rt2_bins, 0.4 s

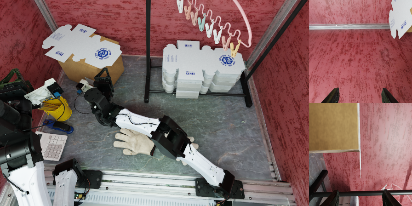R 412 215 221, 100 4 0, 0 -1 100, 53. L 229 403 411, 93 37 1, 0 1 -100, 54. Camera -88 -23 853, 50 2 -86, 6 -100 1

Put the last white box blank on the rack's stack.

0 145 127 132 131 126 127 116 128 128 128 128 128 128 115
